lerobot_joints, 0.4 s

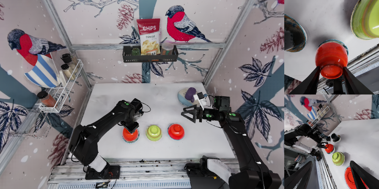R joints -8 61 57 -47 -68 -11, 244 -179 293, 33 90 -28, 67 -43 -60, 88. L joints -36 91 74 -73 0 8, 224 140 133, 0 0 -100, -70 -71 0, 53. Camera -120 65 881, 65 -1 -76, -2 -100 -1
{"right_j1.pos": -7.6, "right_j2.pos": 61.2, "right_j3.pos": 57.1, "right_j4.pos": -46.8, "right_j5.pos": -68.2, "right_j6.pos": -11.0, "right_grip.pos": 100, "left_j1.pos": -35.5, "left_j2.pos": 91.0, "left_j3.pos": 74.0, "left_j4.pos": -72.6, "left_j5.pos": -0.1, "left_j6.pos": 8.2, "left_grip.pos": 60}

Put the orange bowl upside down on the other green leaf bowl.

{"right_j1.pos": -7.6, "right_j2.pos": 61.2, "right_j3.pos": 57.1, "right_j4.pos": -46.8, "right_j5.pos": -68.2, "right_j6.pos": -11.0, "right_grip.pos": 100, "left_j1.pos": -36.5, "left_j2.pos": 91.6, "left_j3.pos": 73.9, "left_j4.pos": -72.0, "left_j5.pos": -0.1, "left_j6.pos": 7.2, "left_grip.pos": 52}
